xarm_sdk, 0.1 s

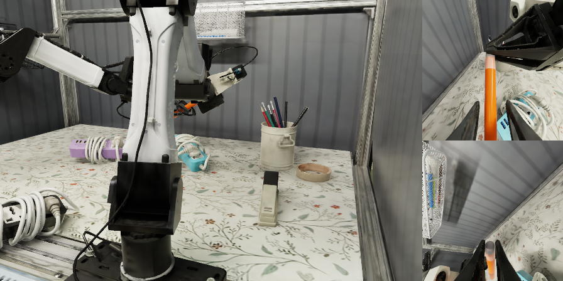R 535 -185 193, 97 16 -17, -6 -52 -85, 14. L 525 -108 141, 24 -93 -28, -97 -24 -4, 41. Camera -300 -512 298, 90 35 -26, 36 -93 0
right.set_servo_cartesian([534.9, -184.8, 192.8, -101.1, -29.6, -75.3])
right.set_gripper_position(123)
left.set_servo_cartesian([524.5, -107.8, 140.5, -172.5, -73.4, -83.1])
left.set_gripper_position(372)

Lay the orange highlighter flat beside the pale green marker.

right.set_servo_cartesian([534.9, -184.8, 192.8, -101.0, -29.7, -75.3])
right.set_gripper_position(77)
left.set_servo_cartesian([528.5, -108.8, 151.0, -169.0, -74.5, -86.1])
left.set_gripper_position(290)
